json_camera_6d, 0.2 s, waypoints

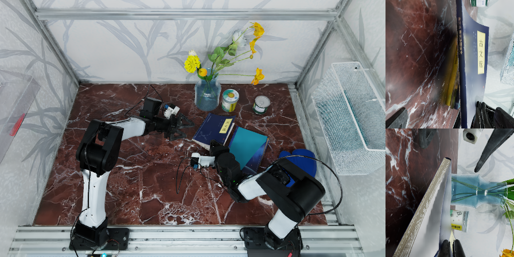R 83 59 931, -25 -64 73, -3 -74 -67, 2. L -23 7 996, 92 19 34, 39 -51 -77, 90. Camera 921, 0 -52 -85
{"right": {"position": [0.083, 0.059, 0.931], "rotation": [-0.967, 0.191, -0.166, -0.033, -0.744, -0.667], "gripper": 0.002}, "left": {"position": [-0.023, 0.007, 0.996], "rotation": [-0.028, -0.841, 0.540, 0.391, -0.506, -0.769], "gripper": 0.090}}

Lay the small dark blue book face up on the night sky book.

{"right": {"position": [0.083, 0.059, 0.931], "rotation": [-0.967, 0.191, -0.166, -0.033, -0.744, -0.667], "gripper": 0.000}, "left": {"position": [-0.001, 0.008, 1.000], "rotation": [-0.039, -0.841, 0.539, 0.390, -0.509, -0.767], "gripper": 0.090}}
